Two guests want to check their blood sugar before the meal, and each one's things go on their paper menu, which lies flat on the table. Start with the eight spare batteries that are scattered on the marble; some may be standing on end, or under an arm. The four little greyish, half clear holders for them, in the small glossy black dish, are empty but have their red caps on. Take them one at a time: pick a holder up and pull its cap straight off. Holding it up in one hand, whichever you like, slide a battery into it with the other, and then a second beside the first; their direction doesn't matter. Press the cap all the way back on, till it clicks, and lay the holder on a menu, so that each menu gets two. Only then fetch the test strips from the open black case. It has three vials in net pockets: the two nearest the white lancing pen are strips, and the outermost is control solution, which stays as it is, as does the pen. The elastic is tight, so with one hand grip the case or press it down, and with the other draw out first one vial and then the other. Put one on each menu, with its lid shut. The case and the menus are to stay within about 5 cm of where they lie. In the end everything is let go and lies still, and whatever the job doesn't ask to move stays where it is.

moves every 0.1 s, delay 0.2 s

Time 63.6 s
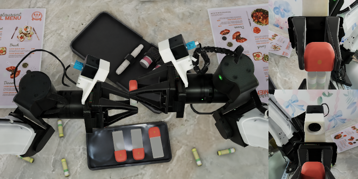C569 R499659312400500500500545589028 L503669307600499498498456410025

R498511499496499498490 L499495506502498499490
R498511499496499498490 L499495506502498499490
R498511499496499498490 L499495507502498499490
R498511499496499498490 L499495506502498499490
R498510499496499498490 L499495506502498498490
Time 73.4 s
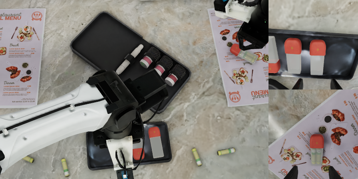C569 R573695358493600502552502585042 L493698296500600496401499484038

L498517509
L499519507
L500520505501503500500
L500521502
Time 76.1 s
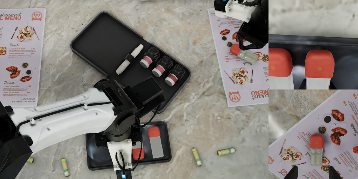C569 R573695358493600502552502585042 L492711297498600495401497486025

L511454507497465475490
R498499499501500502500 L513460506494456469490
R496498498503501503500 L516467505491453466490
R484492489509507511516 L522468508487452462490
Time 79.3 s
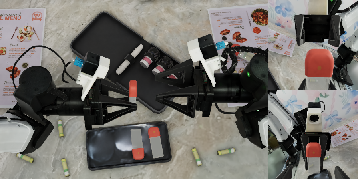C569 R512659313400501502502543590057 L502668309600501499499456410025

hold
hold
hold
hold
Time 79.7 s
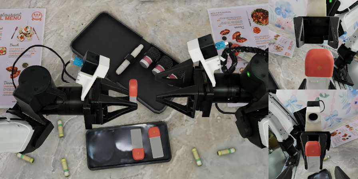C569 R512659313400501502502543590057 L503668309600501499499457410025

hold
hold
hold
hold
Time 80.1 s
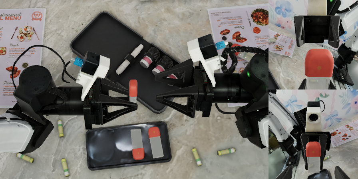C569 R512659313400501502502543590057 L503668309600501498499457410025

R498501500
R495501500
R489501499501500500500
R483501500
R479500501
R478498504503501501500
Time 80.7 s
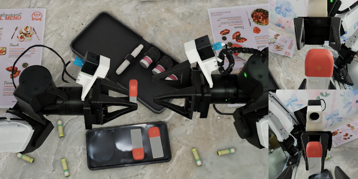C569 R509660312400502500501544590057 L503668309600501498499457410025

R479495507504502501500
R480491509505503502500
R484489509506503502500
R488489508505502502500
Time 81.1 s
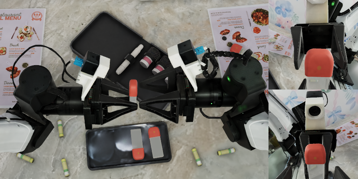C569 R503663311400503499501546589057 L503668309600501498499457410025

R493490507505502502500
R496490506505502502500
R497491505505501502500
R497491504505501502500
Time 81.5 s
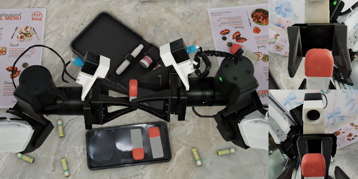C569 R500662312400503501502546589057 L503668309600501498499457410024

R497491504504501502500
R497491504504501502500
R498491503504500501500
R499494502
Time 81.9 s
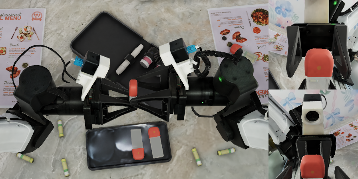C569 R500662313400502501502544590057 L503668309600501498499457410024

R500497501
hold
hold
hold
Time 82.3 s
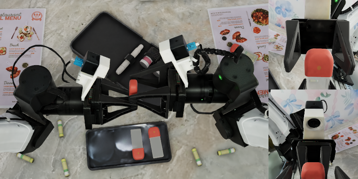C569 R500660313400501502502542591057 L503668309600501498499457410024

R500500499500500500460
R500500499500500500460
R500499499500500500462
R500499499500500500473
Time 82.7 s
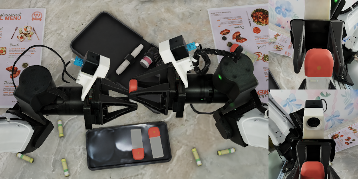C569 R500660313400501502502542591028 L503668309600501499499457410025

R500500499500500500473
R500500499500500500473
R500497500501500501490 L499502498499500500490
R501495501502501501490 L499504497498501501490
R501491503503502502490 L499508494495502502490
R501487504505502503490 L498513491493503504490
R502482506507503504490 L498517489490504505490
R502478507508504504490 L497521487488505506490
R502474509510505505490 L496525484486505508490
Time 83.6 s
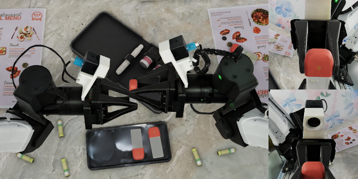C569 R500660313400501501502542591028 L503668309600501499499456410025

R503470510512505506490 L496530482484506509490
R503465512514506507490 L495534480482507510490
R504461514515507508490 L495538477480508511490
R503457515517507509490 L495542475478509512490
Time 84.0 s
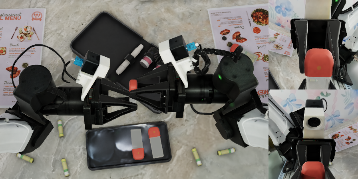C569 R500660313400502501502543590028 L502668309600502498499456410025

R504452516519508510490 L494545472476510513490
R503450517520508510490 L494546471475510513490
R504447517521508511490 L494548470474510514490
R504447517522508511490 L494547470475510513490
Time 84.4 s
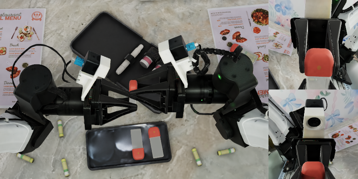C569 R500661313400502501502544590028 L502669308600502498499454411025

R504447517522508511490 L494547471475510513490
R504447517522508511490 L494547471475510513490
R504446517522508511490 L494547470475510513490
R504446517522508511490 L494547471475510513490
R504447517522508511490 L494547471475510513490
R504448516522508511490 L494547470475510513490
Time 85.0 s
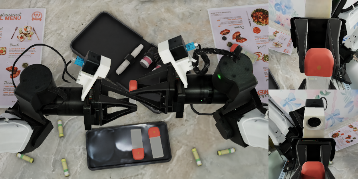C569 R499661313400502501502544590028 L502669309600502498499454411025

R504453513520508510490 L494551467474510514490
R504457512519507510490 L494554466473511515490
R504458512519507510490 L494554466472511515490
R503461511518507509490 L495554466472511515490
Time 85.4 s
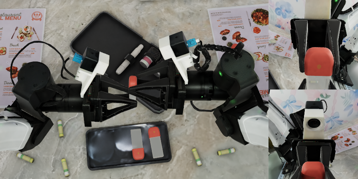C569 R499657315400501503503541591028 L502667310600501498499457410025

R501504494 L497529480484506508490
R496544492486495493490 L498511491493503503490
R495551495483494491490 L499503497
R495541496485494492490
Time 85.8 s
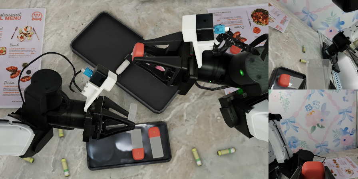C569 R502636319402483512510514599028 L501681301598512487498435424025

R496525495490495494490
R497511494495496497490 L500499502
R498505495497498498490 L500499502
R499502497 L500498502
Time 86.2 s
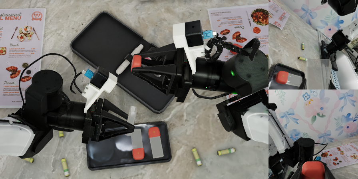C569 R501646319401490510508525597028 L501681300598512486498433425025

R499500498 L500498502
R500497498 L500498502
R500496498 L500498502
R500496499
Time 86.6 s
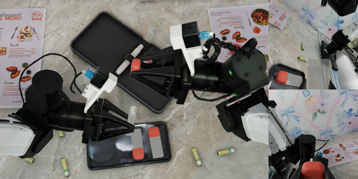C569 R501648319401492509507527596028 L501681300598512486498434425025

R500496499
R501496500
R501497500
R500498500
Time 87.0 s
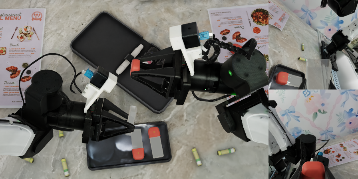C569 R501647318401492509507527596028 L501681300598512486497434425025

hold
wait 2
R506506500498504497490 L501492505505498498490
R512513498496508494490 L502485510509496496490
R525531494490516484490 L503470519517493491490
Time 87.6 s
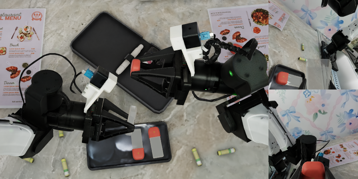C569 R501647318401492509507527596028 L501681300598512486498434425025

R537547494485523475490 L505457526524490487490
R545563494481526463490 L505457524523491487490
R550577496478526454490 L503462521520493489490
R552589494475521445490 L501473514513495493490
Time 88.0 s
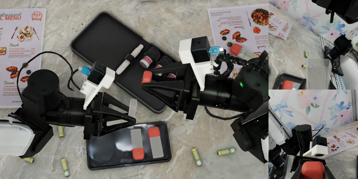C569 R509651313404508526527529592029 L502675305600506494498446416025

R556591490474516440490 L500481510508497495490
R558584484475508437490 L500486507506498497490
R559578478476501437490 L500488506505498497490
R558573475475493438490 L499489506504498498490
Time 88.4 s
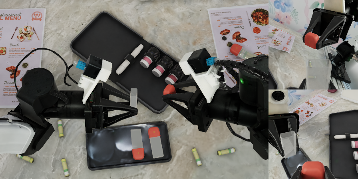C569 R523672313427557538558522578029 L503671307600503497499453412025

R557567472475487440490 L499490505504498498490
R556557473475481443490 L500491504503499498490
R554550474476478446490 L500494503
R547545478478478455490 L500497501
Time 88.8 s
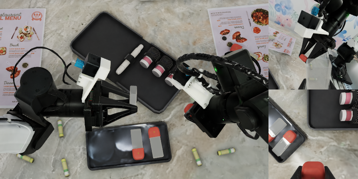C569 R537692308472594516559504580029 L502669308600501498499455410025

R541542480480480463490
R530535486486486475490
R520530491491491484490
R511520495494495492490
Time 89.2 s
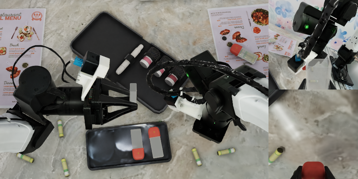C569 R548707304510599497543499590029 L503668309600501499499457410025

R507516494495497495490
R505510494495498497490
R505507492495498497490
R505506491495499497515
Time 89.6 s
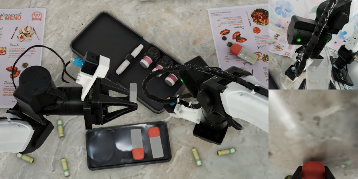C569 R549711305514599497540497592028 L503668309600501499499457410025

R505506490494499497515
R505506490494499497513
R505505490494499497500
R505504490494499498500
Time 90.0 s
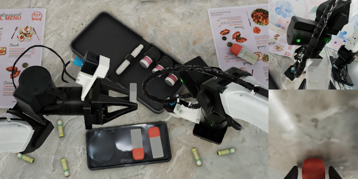C569 R549712305514599497540497592042 L503668309600501499499457410025

R504502492495499498500
R503496494497500499500
R502490496
R502474496499496501500
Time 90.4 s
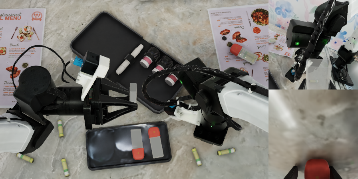C569 R551713303517598493539500592042 L503668309600501499499457410025

R502460496500492503500
R503451492502480508500
R506451485502470512500
R509470476501463513487
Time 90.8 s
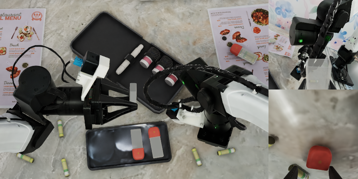C569 R552705301517598493531501595042 L503668309600501499499457410025

R511491470500459513487
R509507474499465510492
R503511485500471509500
R496506499502482508500
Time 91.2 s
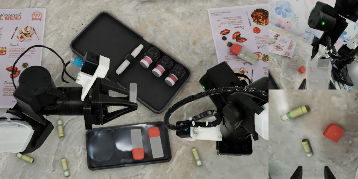C569 R556699292508600497496503600029 L502668309600501499499457410025

R493501506504490507500
R493497508504495506500
R494496507504498505500
R495496505503500505500
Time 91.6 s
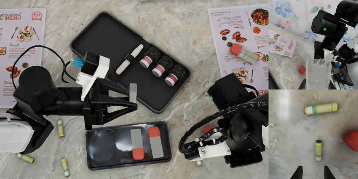C569 R556702290505600497480504598029 L502668309600501499499456410025

R496496505503501504500
R496497504503501504500
R497498503
R498500501
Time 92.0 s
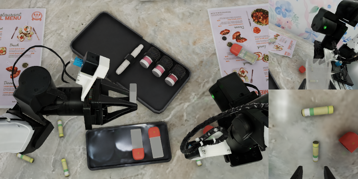C569 R555701291502600499479501598029 L502668309600501499499456410025

R500501500
hold
hold
hold
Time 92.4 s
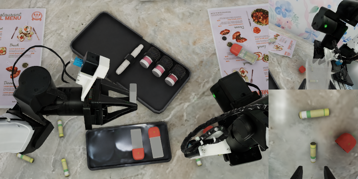C569 R555701292500600500479500598029 L502668309600501499499456410025

hold
R500504500
R500507500
R499515500
R499521500
R498526501
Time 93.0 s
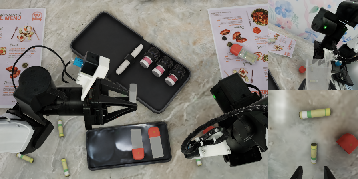C569 R555702291500600500480500598029 L502668309600501499499456410025

R498527503
R497521505
R497515506
R497509506
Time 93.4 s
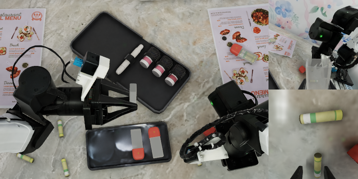C569 R556710290501600499479502598029 L502668309600501499499456410025

R498505504
R498504501
R499503500
R500503499
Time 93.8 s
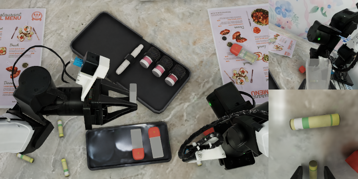C569 R555712292500600501479499598029 L502668309600501499499456410025

R500503498
R500502498
hold
hold
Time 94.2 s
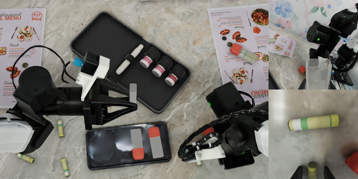C569 R555712292500600501479500598029 L502668309600501499499456410025

hold
R500500500499500499472
R500500500499500499472
R500500500500500500490
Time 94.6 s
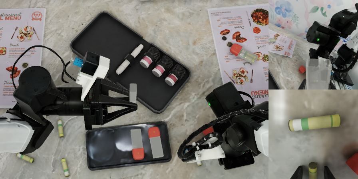C569 R555713291500600500479500598011 L502668309600501499499456410025

R500500500500500500492
R500500500500500500492
R500500500500500500492
R500492500
R500485500
R495466504500502504492
R490449509500505509492
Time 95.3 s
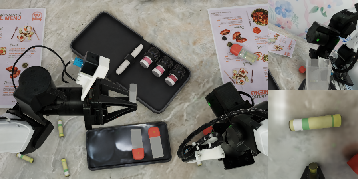C569 R555712291501600499480502598009 L502668309600501499499456410025

R477436517498511520492
R469432519494517529492
R461432519489519537492
R455433519486520542492
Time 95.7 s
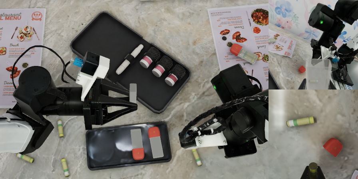C569 R549695298486599502488497599009 L502668309600501499499456410025

R450433520484518545492
R447430521483516547492
R445426523483513548492
R445422525483511549492
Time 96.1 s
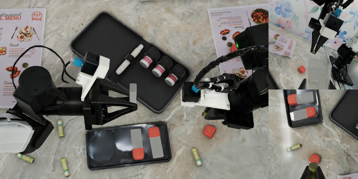C569 R537676307449586497508508599009 L502668309600501499499456410025

R447421526482508548492
R449420527482506547492
R452432524486503540492
R455443519489501534492
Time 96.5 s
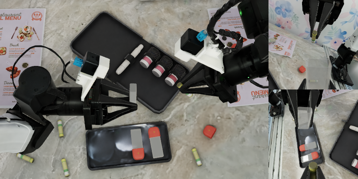C569 R521657316418556491511531594009 L502668309600501499499456410025

R457461510494499523492
R460475505498499516492
R466490501500500510492
R472496500502500507492
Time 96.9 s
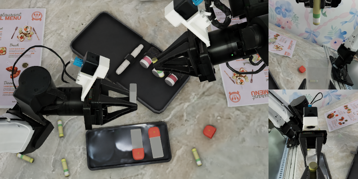C569 R508647320407535488505544590009 L502668309600501499499456410025

R480495500505501506492
R486496500508501505492
R492496500508502504492
R495493500509501504492
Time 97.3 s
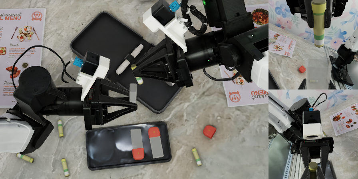C569 R501652318406532485503549587009 L502668309600501499499456410025

R497488502510501504492
R498487502509501503492
R498487501508501503492
R499486501508500503492
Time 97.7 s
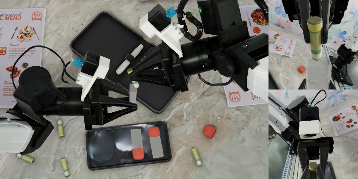C569 R500654317406531486503549587009 L502668309600501498499456410025

R499487500508500503492
R499486500508500503492
R499488500507500502492
R499492500505500501492
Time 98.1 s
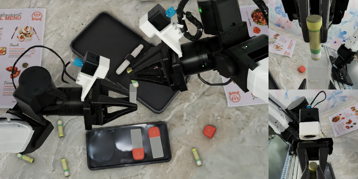C569 R499652318405530488503546589009 L502668309600501498499456410025

R500498501
hold
hold
hold
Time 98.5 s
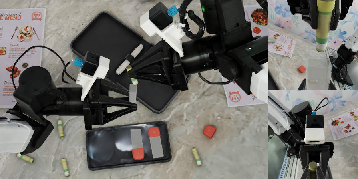C569 R499650317405529489503543590009 L502668309600501498499456410025

R500502500500500501492
R501504500
R501508499499501501492
R502511497 L500500501
R502513495497501500492 L500501501501499500490
